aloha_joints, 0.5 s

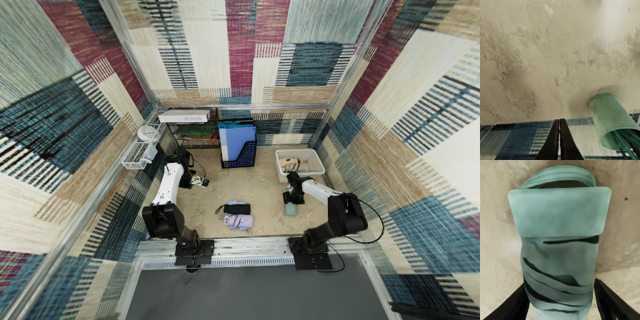R joints 10 87 47 -50 0 14, 229 -263 25, -1 0 -100, -6 -100 1, 70. L joints 5 88 85 -81 -2 107, 284 334 182, 7 4 -100, -98 21 -6, 0. Camera -112 59 889, 63 -1 -78, -2 -100 -1
[0.084, 1.539, 1.482, -1.417, -0.027, 1.875, 0.00, 0.182, 1.522, 0.824, -0.874, 0.002, 0.243, 0.79]

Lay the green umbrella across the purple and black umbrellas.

[0.138, 1.548, 1.507, -1.448, 0.004, 1.956, 0.00, 0.182, 1.522, 0.824, -0.874, 0.002, 0.243, 0.79]
